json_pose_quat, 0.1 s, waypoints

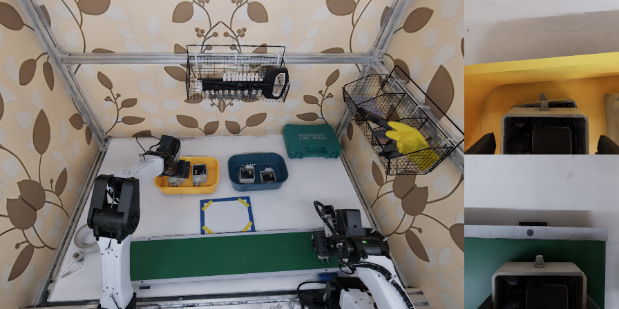R 171 -317 64, 42 0 -91, -2 -100 0, 59. L 517 190 54, 48 -8 -88, -16 -99 0, 81. Camera -107 30 867, 65 -7 -76, -9 -100 2
{"right": {"position": [0.171, -0.317, 0.064], "rotation": [0.000, 0.977, -0.009, 0.215], "gripper": 0.059}, "left": {"position": [0.517, 0.190, 0.054], "rotation": [0.020, 0.965, -0.078, 0.249], "gripper": 0.081}}

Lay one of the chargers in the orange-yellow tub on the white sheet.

{"right": {"rotation": [0.001, 0.977, -0.008, 0.213], "gripper": 0.018}, "left": {"position": [0.518, 0.190, 0.051], "rotation": [0.021, 0.965, -0.077, 0.249]}}
